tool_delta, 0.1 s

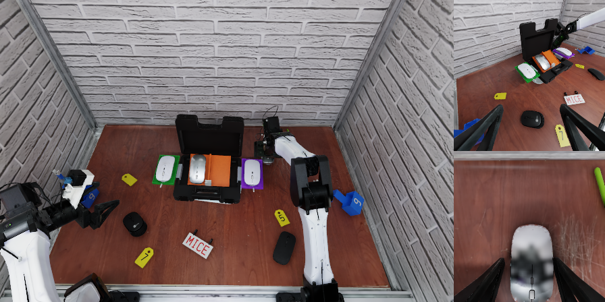R 185 858 696, 0 87 50, 100 0 0, 73. L -335 637 358, 57 41 72, 78 1 -62, 91. Camera 881, 1 77 63, 100 -2 0

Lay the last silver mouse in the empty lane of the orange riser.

R500500500500500500497 L500500500500500500501
